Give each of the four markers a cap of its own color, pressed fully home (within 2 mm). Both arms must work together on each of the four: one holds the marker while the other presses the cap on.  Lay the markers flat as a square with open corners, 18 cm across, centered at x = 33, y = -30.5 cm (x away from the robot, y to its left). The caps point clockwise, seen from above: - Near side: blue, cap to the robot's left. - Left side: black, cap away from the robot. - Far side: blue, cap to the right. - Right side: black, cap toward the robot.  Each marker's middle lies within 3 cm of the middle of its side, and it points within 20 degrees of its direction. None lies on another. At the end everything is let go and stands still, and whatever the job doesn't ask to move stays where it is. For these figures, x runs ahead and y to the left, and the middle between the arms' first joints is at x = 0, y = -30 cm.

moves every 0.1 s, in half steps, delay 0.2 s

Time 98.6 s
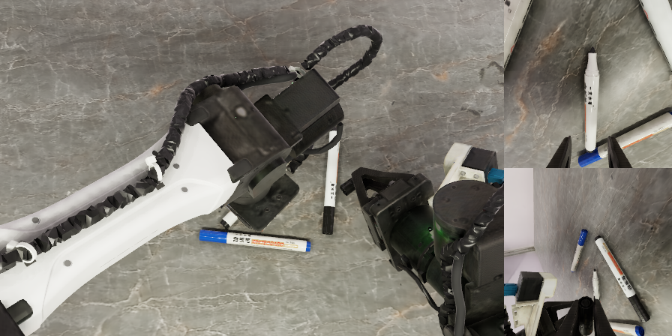C577 R529667286458560568536580451013 L496680283502600501572499430033

R494450515515498510490 L506512501
R494452517515498510490 L504512499
R494454517515498510490 L502508498
R494454517515498510490
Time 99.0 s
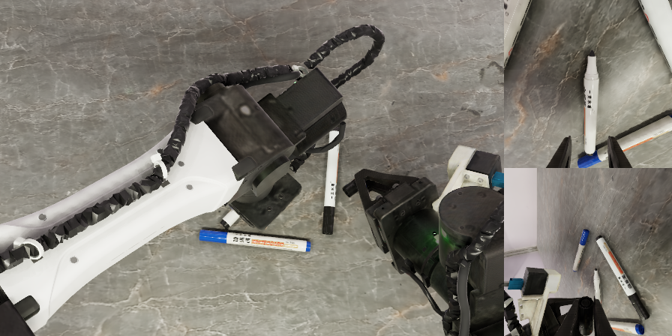C577 R529666286458560568535580452013 L497681283501600500572499430033

R494456515515500508490
R493466511511500507490
R495478509506500503490
R497488506
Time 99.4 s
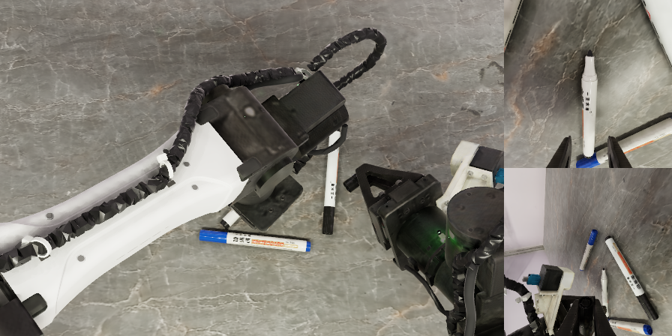C577 R529662287456554571532584456013 L497681283501600500572499430033

R497492504
R499494504
hold
hold
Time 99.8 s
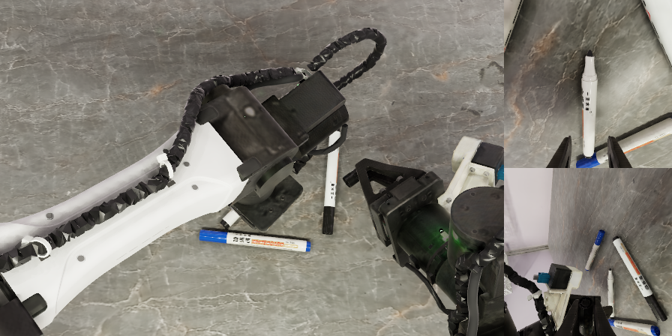C577 R528661288455553572532585457013 L497681283501600500572499430033

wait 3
L500506500
L500512500
L500520500
L500526500
L498528498
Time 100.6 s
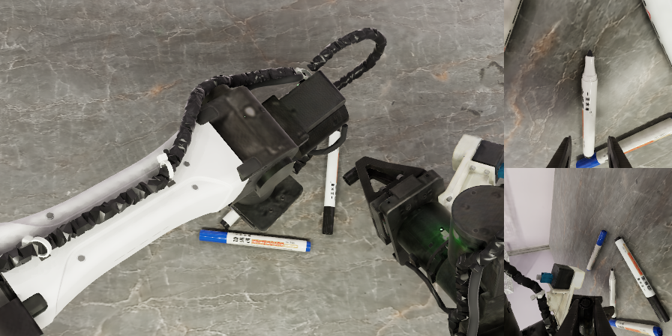C577 R528660288455553572532585458013 L498682283501600500572499430033

L496530497
L493530495
L493526495
L493526495
